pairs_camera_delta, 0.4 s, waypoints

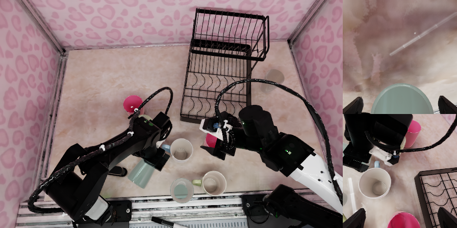R 119 63 681, -68 -5 73, 31 -93 22, 90. L -82 181 824, -1 56 83, 86 42 -27, 90. Camera 860, -1 -38 -93

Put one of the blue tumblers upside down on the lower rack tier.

R: position x=+0 y=+0 z=+0 rotation rx=+0.0 ry=+0.1 rz=+0.1 | L: position x=+1 y=+0 z=+0 rotation rx=-0.2 ry=+0.1 rz=-0.1 grip=-4
